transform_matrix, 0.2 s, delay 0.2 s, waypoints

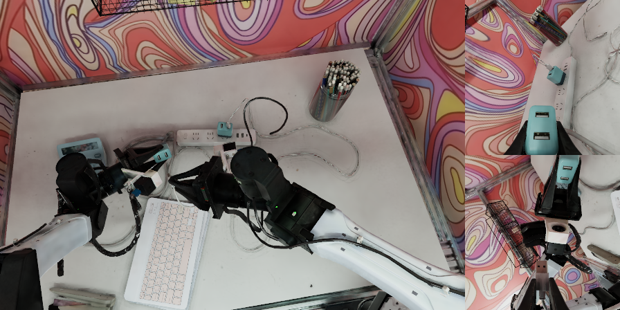R 310 74 251, 33 89 -32, -52 -12 -85, 14. L 423 126 130, 45 -88 -17, -62 -17 -77, 26. Camera 149 -10 792, 35 -5 -94, -15 -99 0
right matrix: 0.789 -0.518 0.329 0.310 -0.447 -0.116 0.887 0.074 -0.421 -0.847 -0.323 0.251; gripper: 0.014
left matrix: -0.641 -0.621 0.451 0.423 -0.451 -0.170 -0.876 0.126 0.621 -0.765 -0.171 0.130; gripper: 0.026

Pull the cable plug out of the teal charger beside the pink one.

right matrix: 0.945 -0.169 0.280 0.300 -0.326 -0.429 0.842 -0.022 -0.022 -0.887 -0.461 0.225; gripper: 0.000
left matrix: -0.410 -0.493 0.768 0.426 -0.526 -0.559 -0.640 0.183 0.745 -0.667 -0.030 0.171; gripper: 0.000
